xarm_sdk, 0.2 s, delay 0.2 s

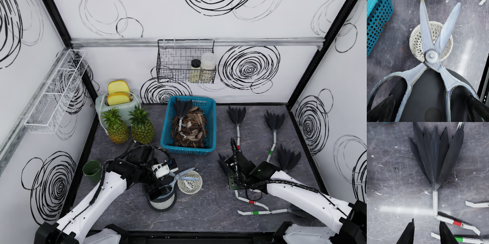R 221 -155 116, 36 5 -93, 7 -100 -2, 35. L 211 142 148, 18 -50 -85, -94 -34 0, 93. Camera -123 60 929, 63 0 -78, -1 -100 0
right.set_servo_cartesian([221.1, -154.6, 115.6, -178.5, -21.2, 3.3])
right.set_gripper_position(315)
left.set_servo_cartesian([210.8, 141.6, 147.6, 180.0, -32.0, -70.4])
left.set_gripper_position(840)

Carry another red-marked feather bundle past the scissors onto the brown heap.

right.set_servo_cartesian([192.5, -172.9, 99.0, -180.0, -19.7, 4.5])
right.set_gripper_position(327)
left.set_servo_cartesian([211.0, 141.7, 147.5, 179.9, -32.0, -70.3])
left.set_gripper_position(847)
